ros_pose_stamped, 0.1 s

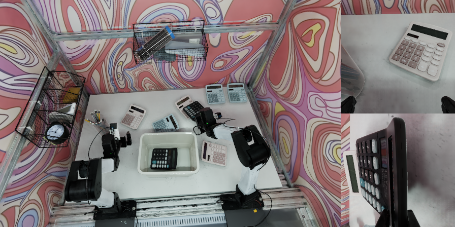R 454 -158 51, 71 17 -69, -63 -31 -72, 15. L 382 304 79, 90 0 -44, -1 -100 -2, 95. Camera -128 24 997, 56 -2 -83, -6 -100 -2
right_pose: {position: {x: 0.4541, y: -0.1580, z: 0.0505}, orientation: {x: -0.762, y: 0.513, z: -0.268, w: 0.289}}
right_gripper: {position: 0.0148}
left_pose: {position: {x: 0.3822, y: 0.3037, z: 0.0792}, orientation: {x: -0.847, y: 0.011, z: -0.531, w: 0.004}}
left_gripper: {position: 0.0952}

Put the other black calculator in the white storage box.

right_pose: {position: {x: 0.4395, y: -0.1636, z: 0.0423}, orientation: {x: -0.776, y: 0.520, z: -0.245, w: 0.260}}
right_gripper: {position: 0.0000}
left_pose: {position: {x: 0.3823, y: 0.3038, z: 0.0795}, orientation: {x: -0.847, y: 0.011, z: -0.532, w: 0.004}}
